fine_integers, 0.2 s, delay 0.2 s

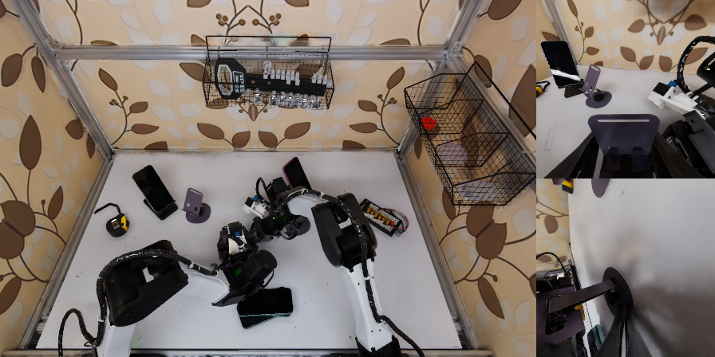R 344 7 14, -25 74 -62, 41 -50 -76, 0. L 335 48 83, 94 29 -19, 29 -96 -3, 58. Camera -113 -57 884, 63 0 -78, 0 -100 0
34351,708,1359,-21586,-6134,550,0,33486,4787,8292,-22543,-3038,-18585,5788

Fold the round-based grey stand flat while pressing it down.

34362,174,-285,-22143,-6215,677,0,32111,5234,5583,-24834,-2570,-15650,4372
